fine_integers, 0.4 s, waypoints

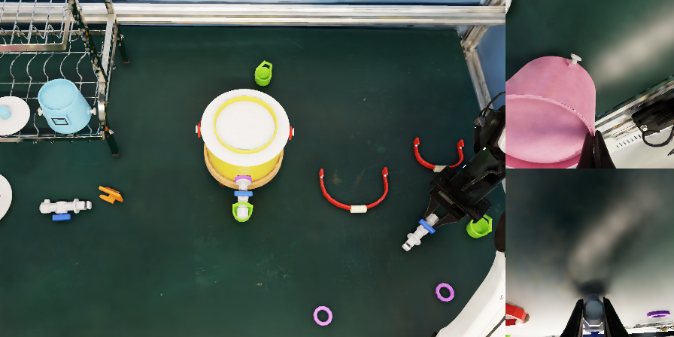R 290 -391 20, -24 28 -93, -76 -65 0, 20. L 133 437 117, -3 -3 -100, -58 -81 4, 3. Camera -4 4 866, 43 -6 -90, -3 -100 5
28952,-39131,2022,-26680,12270,5118,1956,13327,43707,11721,29523,-9542,-278,293

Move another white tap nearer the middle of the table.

28898,-39130,3771,-26680,12276,5126,584,13354,43734,11721,29537,-9546,-267,0
